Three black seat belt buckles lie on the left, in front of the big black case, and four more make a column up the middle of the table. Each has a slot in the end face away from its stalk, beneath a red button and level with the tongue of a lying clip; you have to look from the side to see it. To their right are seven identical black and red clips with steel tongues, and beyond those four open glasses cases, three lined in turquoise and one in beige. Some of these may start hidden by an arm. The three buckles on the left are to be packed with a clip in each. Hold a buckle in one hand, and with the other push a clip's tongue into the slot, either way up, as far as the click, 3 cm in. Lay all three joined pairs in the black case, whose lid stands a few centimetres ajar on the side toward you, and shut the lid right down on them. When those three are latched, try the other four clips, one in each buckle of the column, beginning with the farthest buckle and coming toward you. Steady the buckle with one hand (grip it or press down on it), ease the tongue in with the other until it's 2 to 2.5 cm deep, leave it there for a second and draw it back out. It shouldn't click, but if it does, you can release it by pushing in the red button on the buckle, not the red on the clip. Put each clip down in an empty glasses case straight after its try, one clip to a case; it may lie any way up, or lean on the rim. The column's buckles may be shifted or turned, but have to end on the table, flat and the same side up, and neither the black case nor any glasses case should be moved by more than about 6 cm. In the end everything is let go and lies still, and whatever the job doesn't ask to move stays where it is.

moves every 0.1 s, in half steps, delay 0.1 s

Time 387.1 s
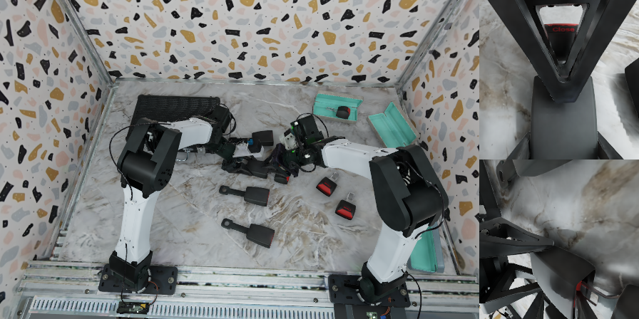C560 R522698359434573516571568482024 L514704362575563479475497403048

R478504501 L486504501498498506490
R478504501 L486504499498500506490
R478504501 L486504499498500506490
R488500499500500506500 L490504498498500506490
R496498496500502506500 L492504498498500506490
R506494494500504506500 L496502498
R516492491500506506500 L498502498
R525470487502504504500
R535448484502502504500
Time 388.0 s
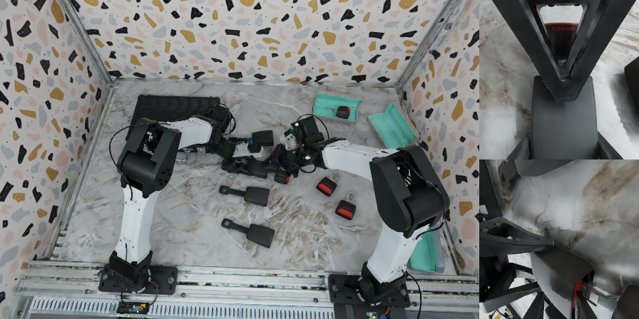C560 R523698359434573518570569482024 L514704362575563478474497403048

R535442484512490501500
R531446484524478499500
R533468486528470495500
R529486485530464491500
R527492483530462491500
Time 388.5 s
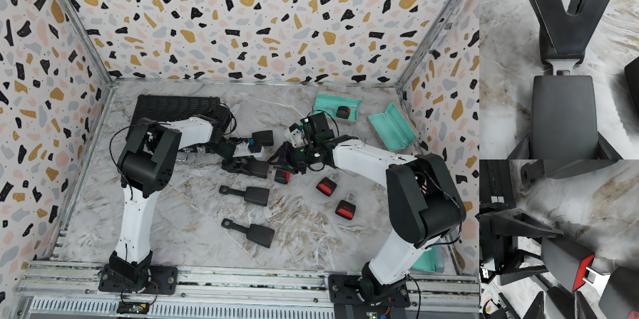C560 R527692358433572519573569497024 L514704362574564478474497403048

R525492485532462490500
R525490485534460492540
R525488485536460492540
R525488485536460492533
R525486485536460492513
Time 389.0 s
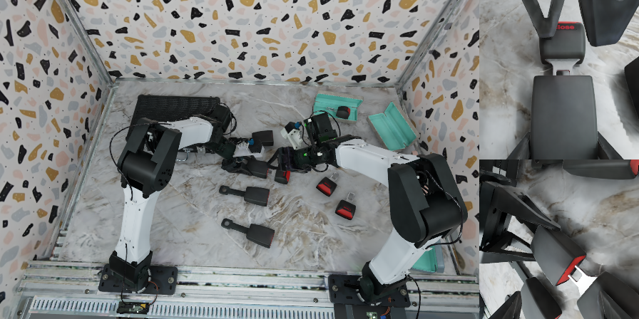C560 R530693357434573517574560532069 L514704362574564478474497403048

R525486487536460490507
R527490485534462490500
R525490485534462490500
R525488485534462490500
R525488485536462490500
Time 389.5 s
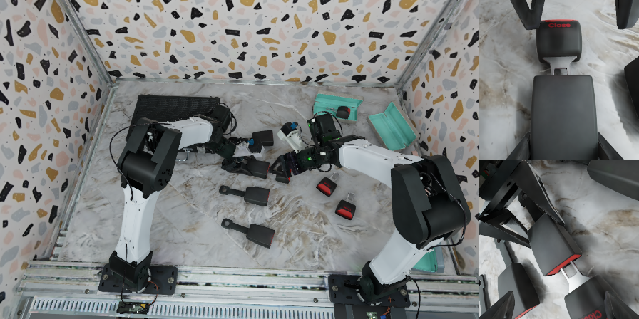C560 R532693356434574516567546558075 L514704362574564478474497403048

R527488485536462490500
R527490485536462490500
R527490487536462490500
R527492487534462490500
R527492487534462490500
